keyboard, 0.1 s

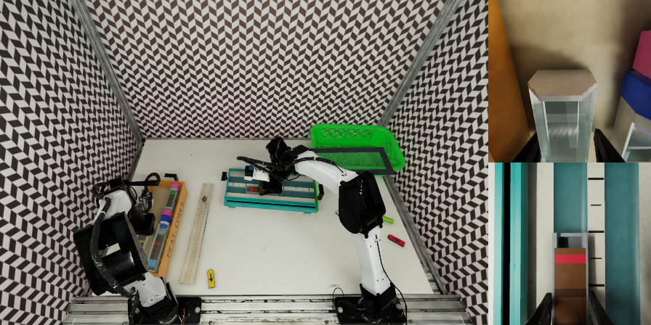R 74 800 524, -46 89 4, 8 0 100, 30. L -344 823 361, 0 100 4, 100 0 -8, 44. Camera 883, 0 77 63, 100 -1 0

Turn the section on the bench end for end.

R> z13
